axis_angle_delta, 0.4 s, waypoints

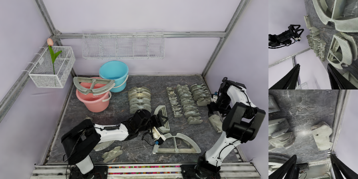R 290 -462 101, -14 -7 -99, -11 -99 9, 80. L 236 -110 143, 36 -85 -38, 10 44 -89, 66. Camera -122 62 864, 64 -1 -77, -1 -100 0

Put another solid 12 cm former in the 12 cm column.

right position: -0.3 -3.4 -0.7; rotation: -0.11 0.20 0.97 19.1; gripper: 8.1
left position: 0.0 0.0 0.0; gripper: 6.7
